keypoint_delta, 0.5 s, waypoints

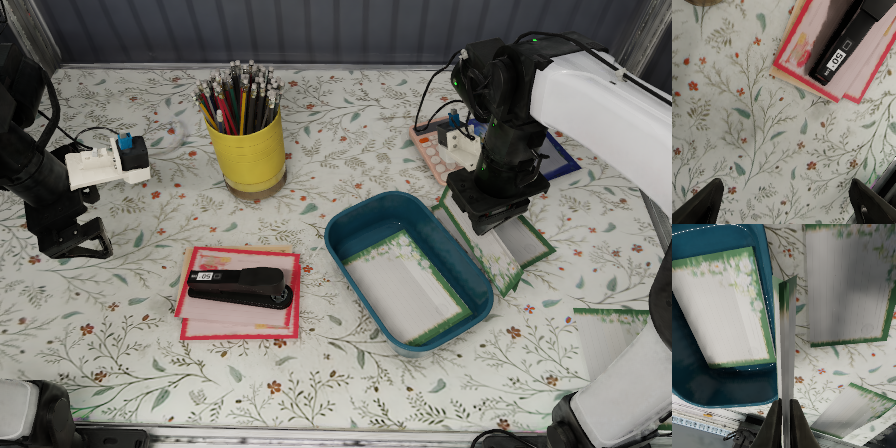R 179 559 391, 0 100 -1, 92 1 39, 5. L -315 546 390, 21 97 11, 41 2 -91, 88. Camera 704, -1 82 58, 100 2 0

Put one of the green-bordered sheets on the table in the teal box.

R439500489508500503496500501 L501499497507496493505500503
